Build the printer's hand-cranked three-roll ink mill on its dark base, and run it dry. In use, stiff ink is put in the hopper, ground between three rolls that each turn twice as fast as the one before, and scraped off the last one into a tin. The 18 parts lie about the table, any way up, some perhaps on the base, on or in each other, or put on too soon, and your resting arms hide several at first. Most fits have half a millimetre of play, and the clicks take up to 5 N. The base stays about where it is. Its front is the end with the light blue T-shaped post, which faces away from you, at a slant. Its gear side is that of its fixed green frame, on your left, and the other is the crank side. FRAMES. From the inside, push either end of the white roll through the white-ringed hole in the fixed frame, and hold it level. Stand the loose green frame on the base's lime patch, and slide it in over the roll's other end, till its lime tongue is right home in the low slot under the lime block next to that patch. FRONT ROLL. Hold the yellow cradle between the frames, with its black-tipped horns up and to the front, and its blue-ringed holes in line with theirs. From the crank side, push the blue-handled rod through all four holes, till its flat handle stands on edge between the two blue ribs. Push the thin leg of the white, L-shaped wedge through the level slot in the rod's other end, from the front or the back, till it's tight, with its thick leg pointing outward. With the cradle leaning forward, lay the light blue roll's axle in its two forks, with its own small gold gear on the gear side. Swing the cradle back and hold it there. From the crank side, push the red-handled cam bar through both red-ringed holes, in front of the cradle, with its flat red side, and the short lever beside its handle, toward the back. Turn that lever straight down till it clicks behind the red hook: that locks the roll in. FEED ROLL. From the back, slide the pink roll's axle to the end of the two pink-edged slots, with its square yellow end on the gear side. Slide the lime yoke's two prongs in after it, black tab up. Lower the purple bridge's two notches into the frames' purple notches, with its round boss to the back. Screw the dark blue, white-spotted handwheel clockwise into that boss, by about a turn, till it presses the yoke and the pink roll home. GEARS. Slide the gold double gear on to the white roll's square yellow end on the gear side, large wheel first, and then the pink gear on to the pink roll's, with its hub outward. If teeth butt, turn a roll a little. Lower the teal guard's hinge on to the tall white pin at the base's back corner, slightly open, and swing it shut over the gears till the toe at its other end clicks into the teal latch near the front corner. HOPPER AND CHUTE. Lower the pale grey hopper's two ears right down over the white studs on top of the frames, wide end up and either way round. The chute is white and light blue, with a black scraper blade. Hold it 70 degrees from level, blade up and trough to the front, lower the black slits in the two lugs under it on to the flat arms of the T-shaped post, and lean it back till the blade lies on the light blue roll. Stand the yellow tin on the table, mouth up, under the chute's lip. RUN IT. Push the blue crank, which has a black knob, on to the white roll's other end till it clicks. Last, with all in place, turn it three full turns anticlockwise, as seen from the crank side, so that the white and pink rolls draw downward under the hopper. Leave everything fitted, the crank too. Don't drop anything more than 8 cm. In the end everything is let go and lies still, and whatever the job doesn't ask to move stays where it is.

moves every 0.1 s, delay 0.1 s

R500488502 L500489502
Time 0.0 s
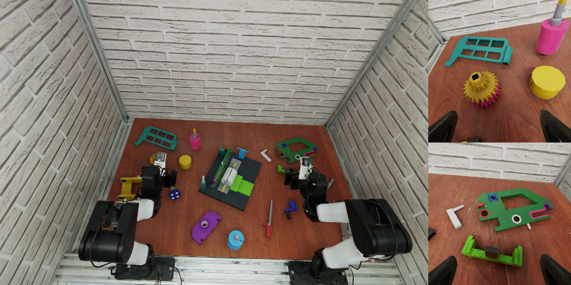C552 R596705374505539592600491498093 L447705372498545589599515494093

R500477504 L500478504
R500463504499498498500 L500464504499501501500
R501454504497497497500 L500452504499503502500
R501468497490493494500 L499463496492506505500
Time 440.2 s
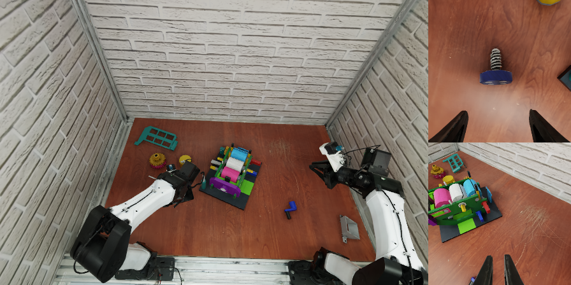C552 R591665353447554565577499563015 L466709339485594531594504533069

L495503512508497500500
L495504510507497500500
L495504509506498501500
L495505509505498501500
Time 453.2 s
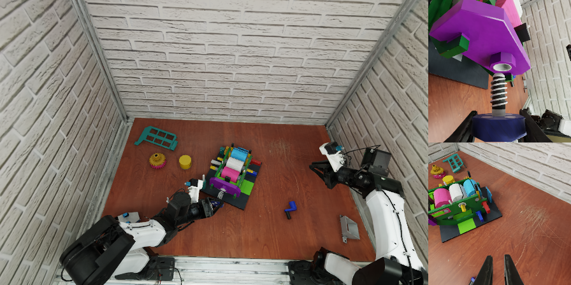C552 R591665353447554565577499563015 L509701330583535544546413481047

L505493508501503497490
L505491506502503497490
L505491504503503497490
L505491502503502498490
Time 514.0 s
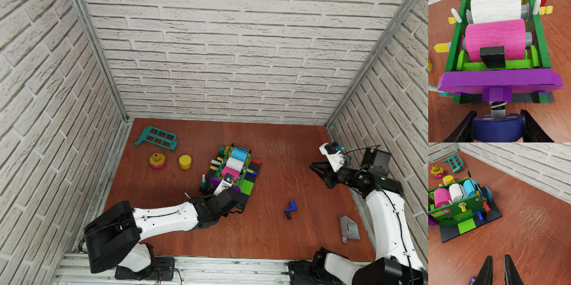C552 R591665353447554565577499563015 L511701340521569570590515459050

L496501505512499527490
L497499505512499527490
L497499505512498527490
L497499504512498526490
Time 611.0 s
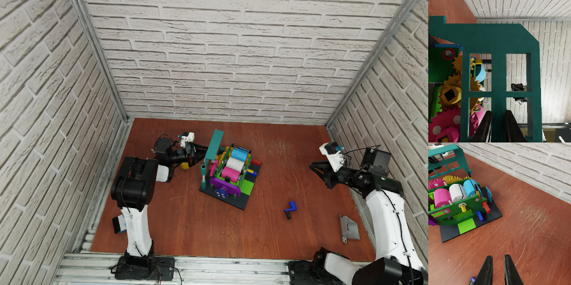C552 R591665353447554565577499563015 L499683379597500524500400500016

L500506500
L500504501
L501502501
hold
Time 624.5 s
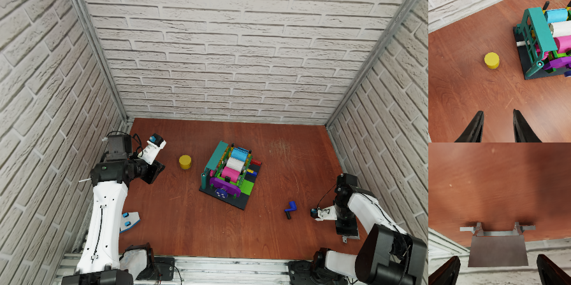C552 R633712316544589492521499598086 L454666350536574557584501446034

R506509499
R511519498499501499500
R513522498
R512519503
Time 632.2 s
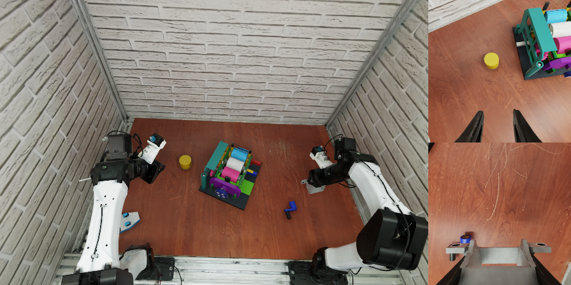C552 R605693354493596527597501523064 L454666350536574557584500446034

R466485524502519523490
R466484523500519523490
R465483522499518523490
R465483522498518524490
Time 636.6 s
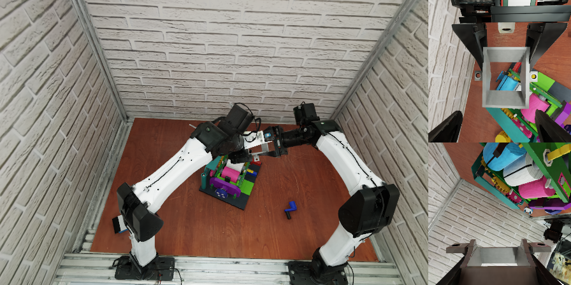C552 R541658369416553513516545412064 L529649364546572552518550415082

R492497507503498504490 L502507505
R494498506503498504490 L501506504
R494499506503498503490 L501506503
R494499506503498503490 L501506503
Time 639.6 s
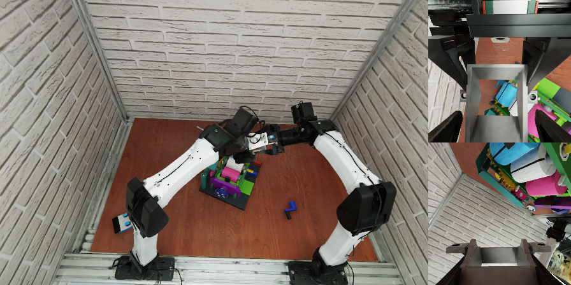C552 R539658371414550512515548414064 L534655367546572552516550415082

L501507505
L500506505
L500506504
L500506504
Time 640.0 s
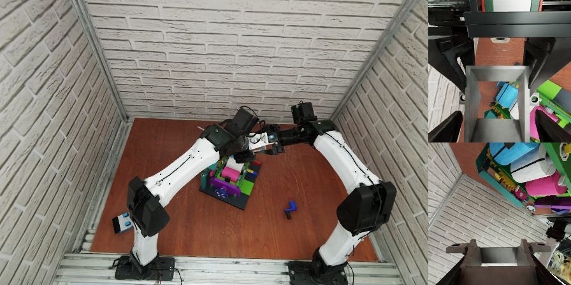C552 R539658371414550512515548414064 L534655368546572552516550415082

L501504502
L501502500
hold
hold
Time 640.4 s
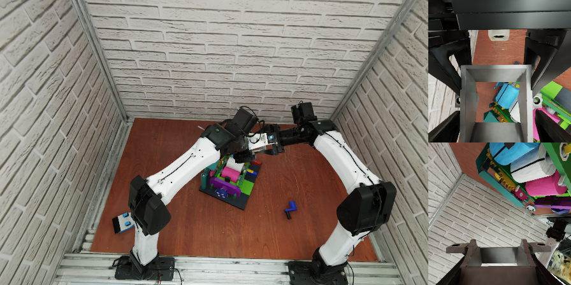C552 R539658371414550512515548414064 L535657369546573551515550415082

L500498500500500499470
L500498500500500499470
L499498500500500500484
L500499499500500500489
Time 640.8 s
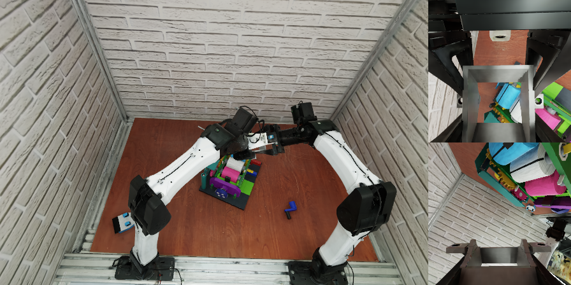C552 R539658371414550512516548414064 L535657369546573551515550415064

L500499499500500500489
L500499499500500500489
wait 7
R500500500500500500516
R500500500500500500516
R500500500500500500512
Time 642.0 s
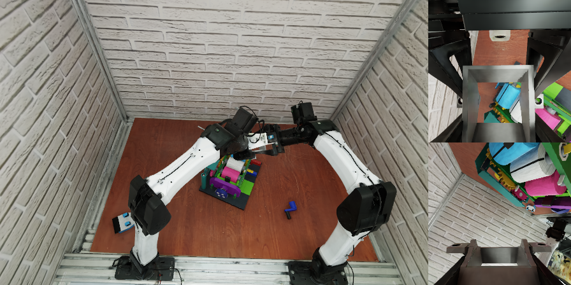C552 R538658371414550512516548414072 L534657369546573551515550415064

hold
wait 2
R510495498
R520489497
R527485494
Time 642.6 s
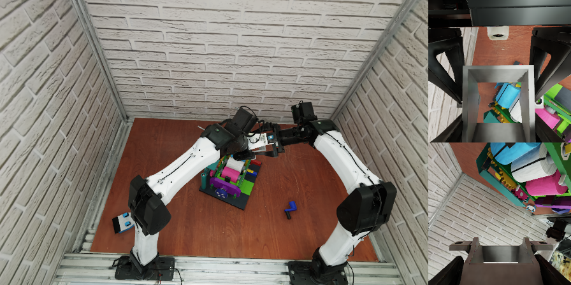C552 R539657371414550513516549414078 L534657369546573550515550415064

R531485492
R528491490501497499500 L498503499497495498490
R524494490505496498500 L495507497493491497490
R521500490511493497500 L493512497489485495490
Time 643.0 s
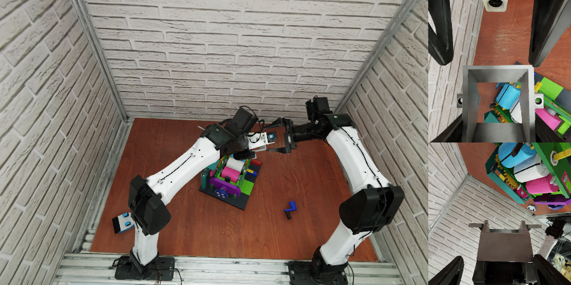C552 R549651371415550516514551415078 L535657369546573551517549415064

R520502489517492496500 L490516497487481494490
R519501489522491495500 L489519497486478494490
R519500487524490494500 L487521496485476494490
R518498488527490493500 L486519496486475494490
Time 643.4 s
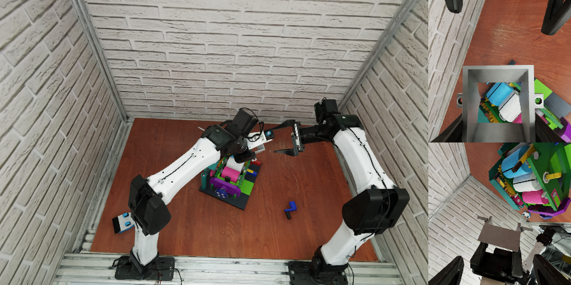C552 R555652371416552518520560422078 L533660368544575549530539413064

R518498490528490492500 L486519497486474494490
R518501490528490491500 L485519496487473494490
R518502491528491490500 L485517496487473494490
R518504491528491489500 L485518495488473495490
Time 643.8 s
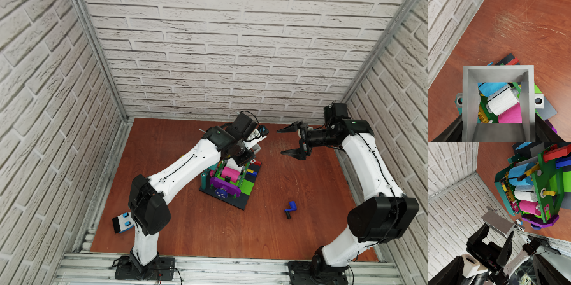C552 R561651368418551525531577444078 L530665367537580548554524419064

R518505492528491488500 L485517495488473495490
R518504492528491487500 L485519494489472495490
R518505493527491486500 L485520494489472496490
R518506492527491486500 L485522493490472496490
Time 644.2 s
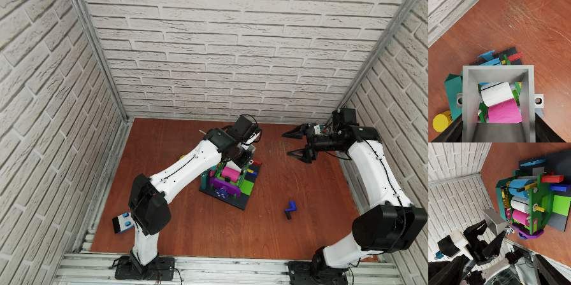C552 R566652366420552531542584466078 L527670366530583546573511433064

R518507492527491485500 L484522494491472496490
R518508491526491485500 L486528495493477498490
R517507491526491484500 L488529497496482498490
R517507491526491484500 L492519499499488499490
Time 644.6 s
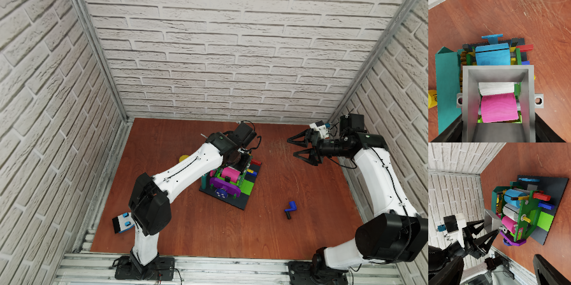C552 R571654364424553538554584490078 L523678364522587543587503450064

R517508491526491484500 L496506502502492499490
R517509491526491483500 L499494504504495498490
R516509492525491482500 L499493504504497499490
R516509492525491482500 L498494503504497499490
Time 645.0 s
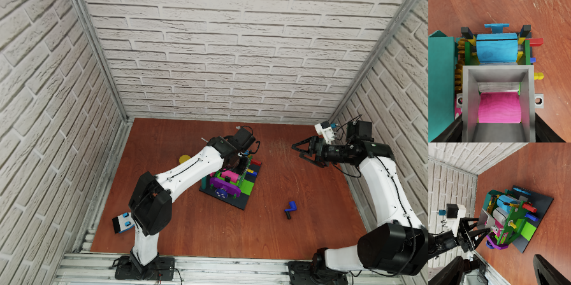C552 R576656362428554545564575513078 L522682363520588542590501456064

R516509492525491481500 L498494502504498500490
R516510491524491481500 L498495501503498500490
R515510491523491480500 L498496500
R515510491523491480500 L498498500
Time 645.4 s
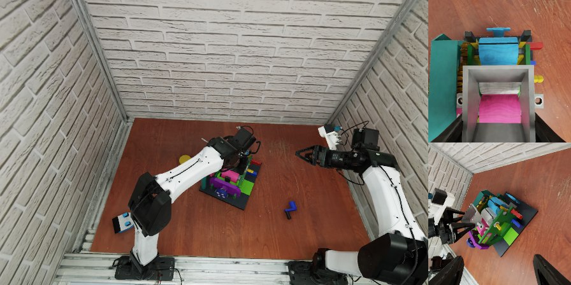C552 R581658360433554551573559533078 L522681364520587545590502457064

R515512490522491480500 L498500500
R515512490522491479500
R514512491521491479500
R510509493516493484500
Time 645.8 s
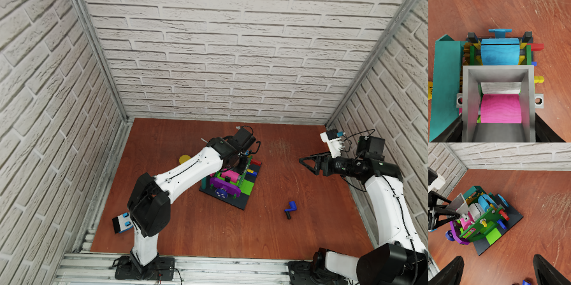C552 R585660357438554557579537549078 L522681364519587546591502458064

R509509494513494485500
R508509494511495487500
R509511493511496487500
R507510493509496489500
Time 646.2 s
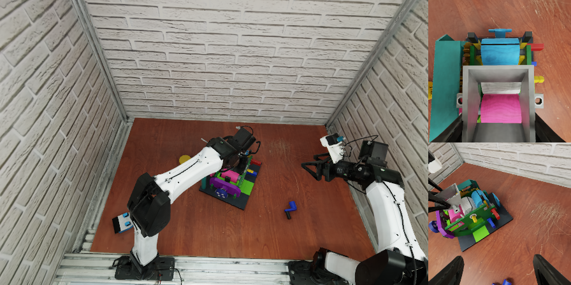C552 R587661356442554561579521557078 L522681364519587546591502458064

R507509493509496489500
R507509494509496489500
R507510494508497490500
R505508495505498492500
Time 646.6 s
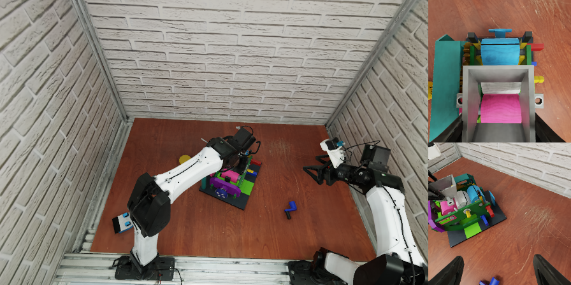C552 R589663355445554564578507562078 L522681364519587546591502458064

R503506496503499495500
R502506497501500497500
R501506496
R501506496
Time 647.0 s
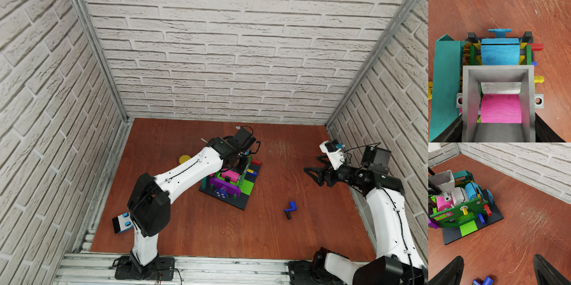C552 R590664354446554565577501564078 L522681364519587546591502458064

R501505496
R501503498
R501502499
hold
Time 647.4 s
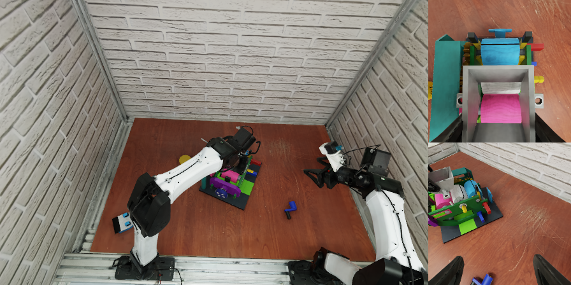C552 R590665353447554565577500563078 L522681364519587546591502458064

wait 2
L500503499
L500505499
L501508499499500501490
L502507500
L503506501499500500490
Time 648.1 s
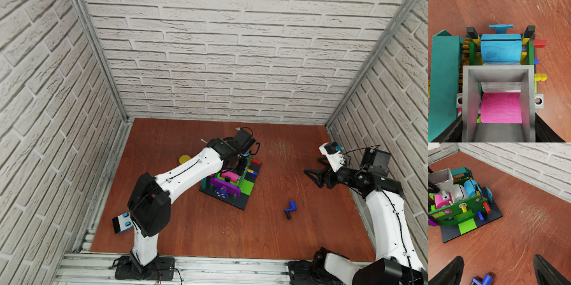C552 R590665353447554565578500563078 L521682364518588545591503458064

L503509501
L503508501
L503508502
L503506502
L503506502
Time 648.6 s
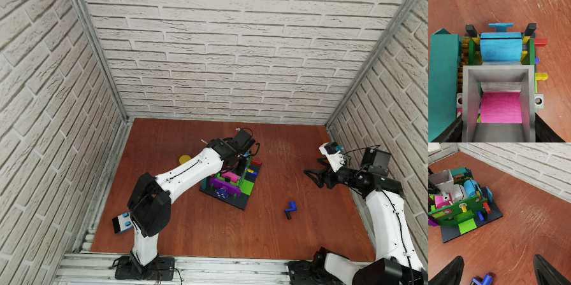C552 R590665353447554565578500563078 L521683363518588544591503458064

L503506502
L503506502
L503506502
L502506501
L501506501
L501506500
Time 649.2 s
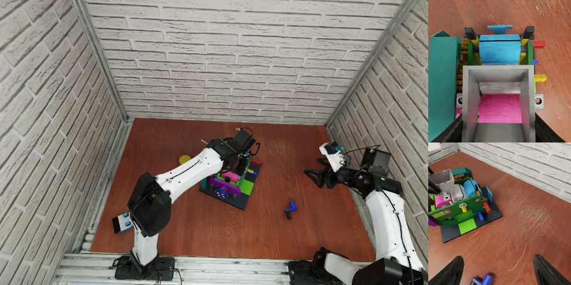C552 R590665353447554565578500563078 L522683364519587545591502458064

L500505500
L500503500
hold
hold
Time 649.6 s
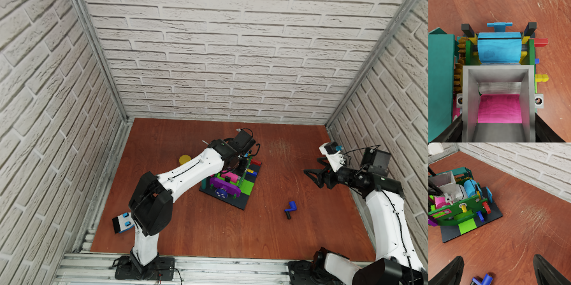C552 R590665353447554565578500563078 L522685364518588544591502458064

hold
L500501500
L501503500
L501505500
L501507500
L501507500
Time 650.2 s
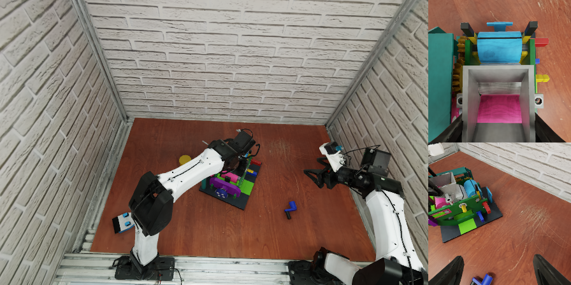C552 R590665353447554565578500563078 L522685364518588544591502458064

L501507500
L500507500
L500507500
L500507500
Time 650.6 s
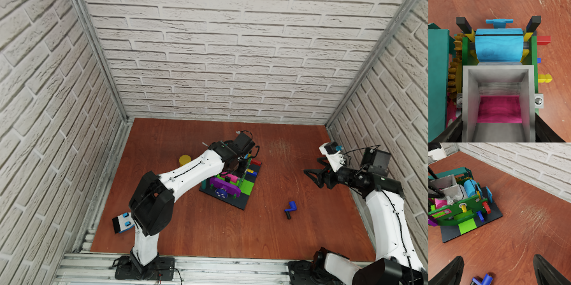C552 R590665353447554565578500563078 L522688364518588544591502458064

L500507500
L500504500
L500503500
L500503500
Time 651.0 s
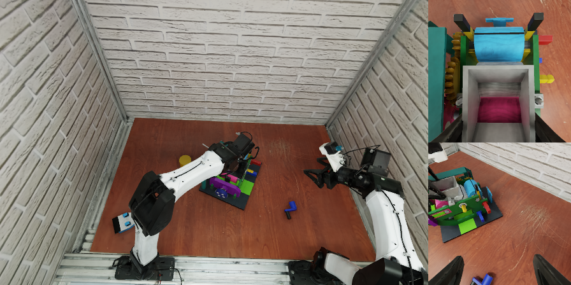C552 R590665353447554565578500563078 L522689364518588544591502458064

L500503500
L500503500
L500503500
L500503500
L500503500
L500503499
L501503499
L501502499
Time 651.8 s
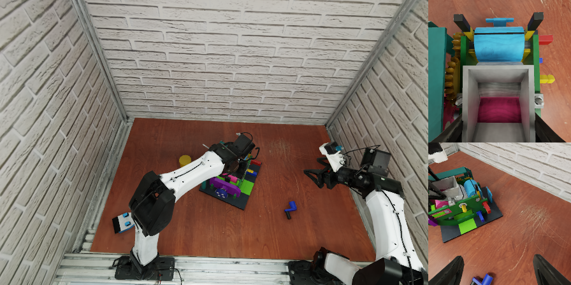C552 R590665353447554565578500563078 L522689364518588545591503458064

L501503499
L501503499
L500502499499501501520
L500503499499501501520
L498490493499501501515
